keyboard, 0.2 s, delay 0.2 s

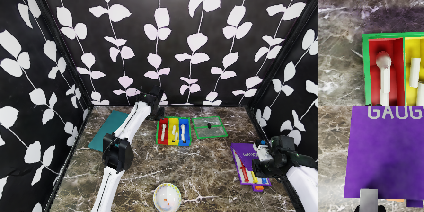R 415 699 282, 2 95 31, 100 0 -7, 14. L -19 695 578, 14 92 36, 99 -11 -11, 5. Camera 836, -1 72 70, 100 1 0

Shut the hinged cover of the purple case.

R> f22 s5 k1 x3 L> a1 r1 s1 x1
